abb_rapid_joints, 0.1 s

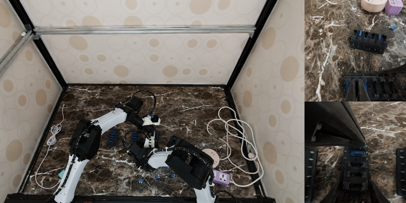R joints 55 111 52 -8 46 56, 313 -74 24, 75 -19 -64, -22 -97 4, 46. L joints -33 142 112 -40 49 62, 380 -89 52, -21 -75 -62, -97 26 2, 4. Camera -100 -74 929, 62 -1 -79, -2 -100 -1
T_ROB_R: MoveAbsJ [55.0,110.7,52.3,-7.9,46.4,56.0], vmax, fine, tool0;
T_ROB_R: g_MoveTo 46.5;
T_ROB_L: MoveAbsJ [-32.7,141.8,111.5,-39.9,48.6,62.4], vmax, fine, tool0;
T_ROB_L: g_MoveTo 4.1;

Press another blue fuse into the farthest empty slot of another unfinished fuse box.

T_ROB_R: g_MoveTo 40.2;
T_ROB_L: MoveAbsJ [-32.6,143.2,110.3,-40.9,45.3,62.2], vmax, fine, tool0;
T_ROB_L: g_MoveTo 0.0;
